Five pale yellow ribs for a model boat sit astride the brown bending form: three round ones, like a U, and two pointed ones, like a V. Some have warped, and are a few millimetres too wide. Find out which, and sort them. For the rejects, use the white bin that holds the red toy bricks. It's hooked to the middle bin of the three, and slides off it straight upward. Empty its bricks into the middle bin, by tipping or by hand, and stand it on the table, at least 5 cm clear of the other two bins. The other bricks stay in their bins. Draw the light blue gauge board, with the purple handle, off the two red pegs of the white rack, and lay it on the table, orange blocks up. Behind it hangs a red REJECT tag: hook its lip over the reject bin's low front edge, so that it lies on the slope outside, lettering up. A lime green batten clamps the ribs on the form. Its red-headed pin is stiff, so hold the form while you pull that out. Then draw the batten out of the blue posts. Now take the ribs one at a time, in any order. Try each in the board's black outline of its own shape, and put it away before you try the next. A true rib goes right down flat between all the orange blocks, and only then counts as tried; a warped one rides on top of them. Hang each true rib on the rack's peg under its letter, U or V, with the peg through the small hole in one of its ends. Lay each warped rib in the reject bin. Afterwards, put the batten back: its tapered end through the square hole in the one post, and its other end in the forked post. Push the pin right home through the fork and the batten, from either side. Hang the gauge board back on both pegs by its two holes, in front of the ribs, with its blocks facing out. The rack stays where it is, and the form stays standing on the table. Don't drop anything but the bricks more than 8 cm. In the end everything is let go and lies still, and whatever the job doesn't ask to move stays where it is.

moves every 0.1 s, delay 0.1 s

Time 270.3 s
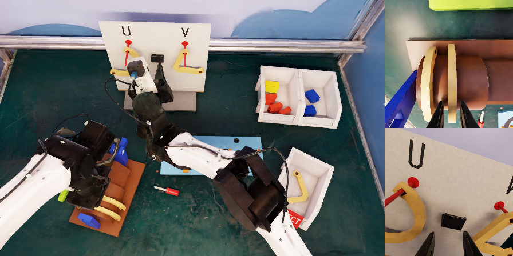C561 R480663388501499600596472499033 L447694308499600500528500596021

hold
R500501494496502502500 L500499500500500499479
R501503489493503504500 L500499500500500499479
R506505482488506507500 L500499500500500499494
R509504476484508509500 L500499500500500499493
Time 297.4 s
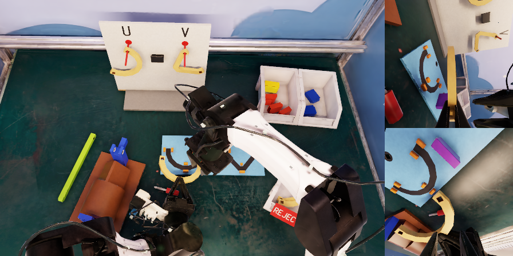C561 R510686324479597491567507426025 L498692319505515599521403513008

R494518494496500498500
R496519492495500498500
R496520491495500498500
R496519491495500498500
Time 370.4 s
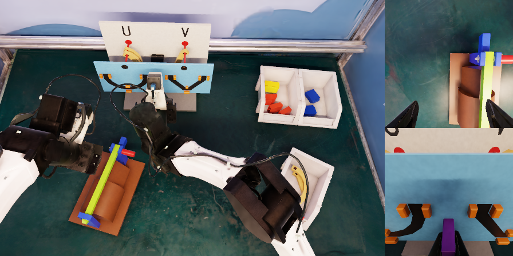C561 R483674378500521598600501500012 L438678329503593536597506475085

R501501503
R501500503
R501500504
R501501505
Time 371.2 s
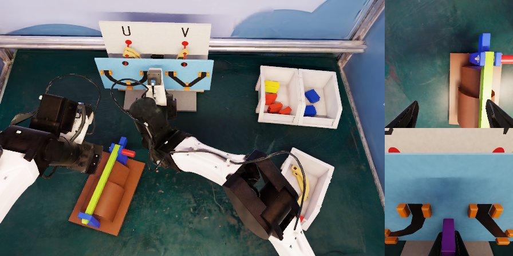C561 R483674381500521598600500500012 L438678329503593536597506475085

R500501507
R500501507
R500501504
R500501502
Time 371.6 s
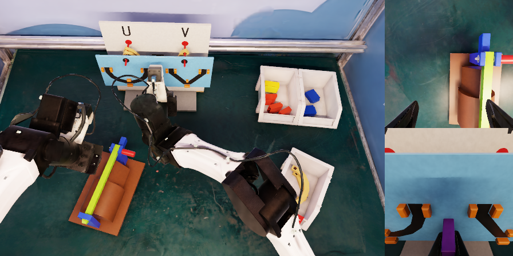C561 R483674383500521598600500500012 L438678329503593536597506475085

hold
hold
R500501500500500500529
R500500500500500500529
R500501500500500500522
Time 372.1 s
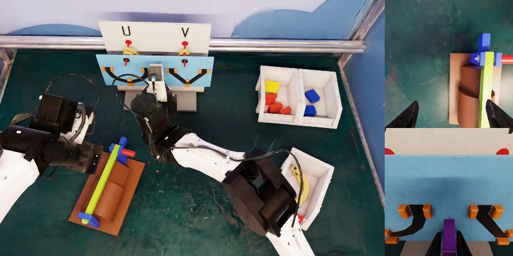C561 R483674384500521598600500500028 L438678329503593536597506475085

R500503499
R500503499
R500503499
R500503499
R500503499
R499501489
R497500479
R498500480
R499491476
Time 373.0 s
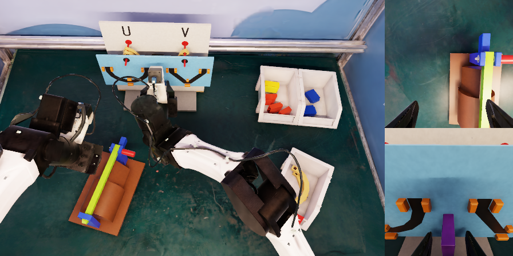C561 R483677382500522597600499500039 L438678329503593536597506475085

R500478476502500503500
R503474476503501503500
R503471480504502504500
R502473483504502505500
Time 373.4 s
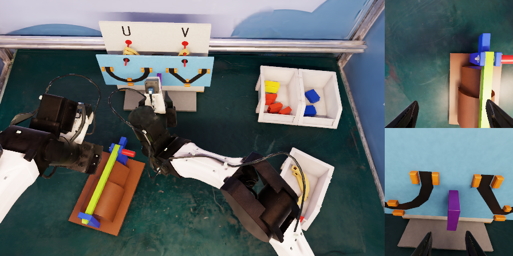C561 R482678376499524597600496502039 L438678329503593536597506475085

R503477484503502504500
R504480485502502504500
R504480485502502504500
R503479485502502504500
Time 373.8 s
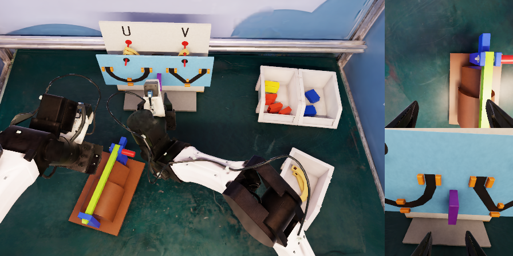C561 R482677373499523597600497502039 L438678329503593536597506475085

R503479484502502503500
R503481486502502503500
R504482489502502503500
R505484492502502503500
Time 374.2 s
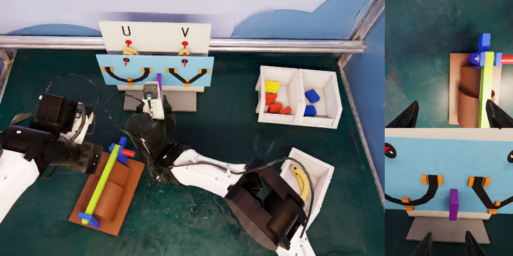C561 R482675371499523597600497502039 L438678329503593536597506475085

R505484493502502503500
R505483493502502503500
R504482493502502503500
R503484495502502503500
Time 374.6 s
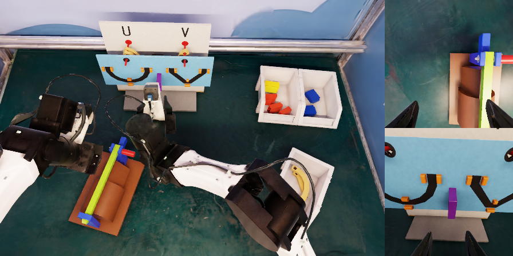C561 R483675370499522597600498501039 L438678329503593536597506475085

R501490496
R501499498
R501505499
R501505500
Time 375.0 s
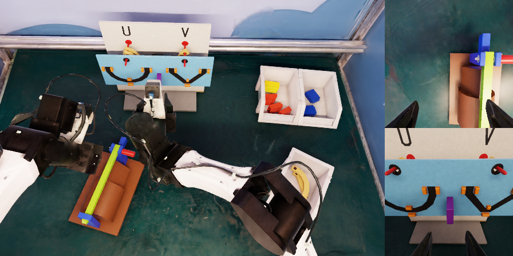C561 R483670369500520598600501500039 L438678329503593536597506475085

R500504500
R500503501
R500503500
R500503500
R500503500
R500503500
R500503500
R500502500
R500502501
hold
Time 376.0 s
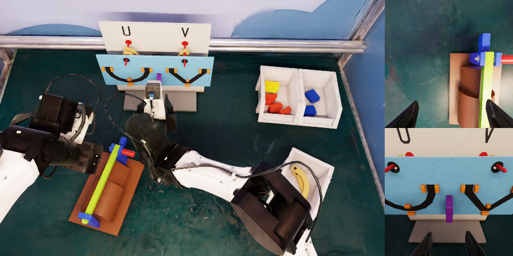C561 R483671369500521598600500500039 L438678329503593536597506475085

hold
hold
hold
hold
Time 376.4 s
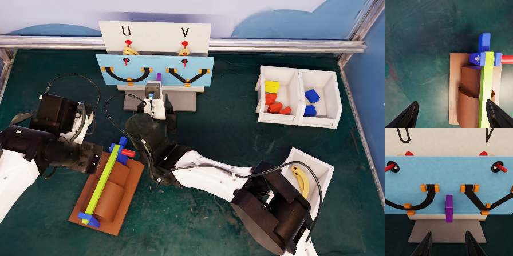C561 R483671369500521598600500500039 L438678329503593536597506475085

hold
hold
hold
hold
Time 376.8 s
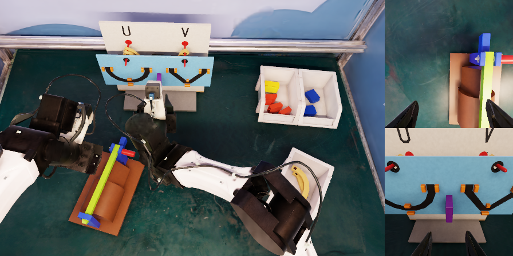C561 R483671369500521598600500500039 L438678329503593536597506475085

hold
hold
hold
hold
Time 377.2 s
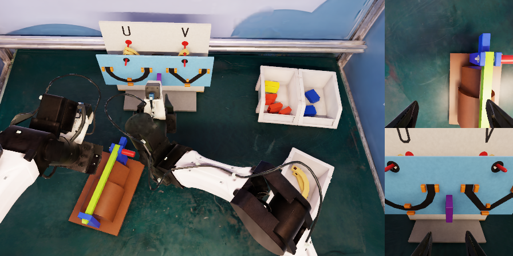C561 R483671369500521598600500500039 L438678329503593536597506475085

done
